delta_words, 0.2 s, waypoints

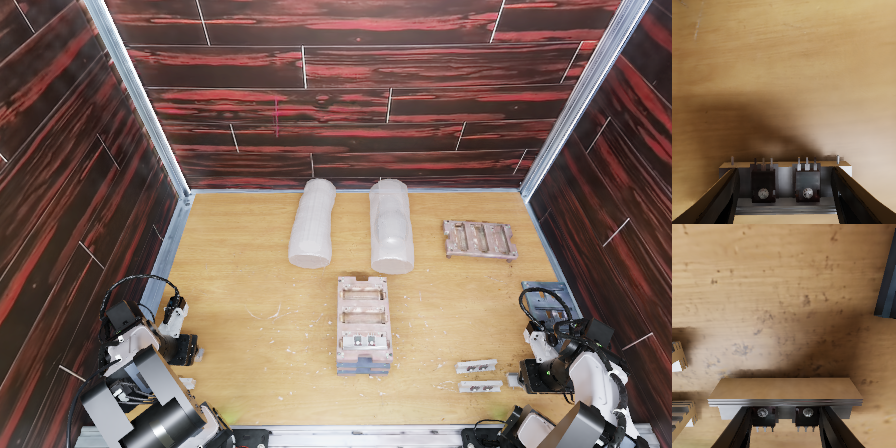R 444 865 239, -1 99 16, 100 1 0, 44. L -378 866 312, 2 95 33, 100 -1 -5, 61. Camera 890, 0 78 63, 100 1 0

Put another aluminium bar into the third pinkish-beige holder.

R left 2 down 2 near 3 tipaway 0 close 44 L right 0 tipaway 0 open 1
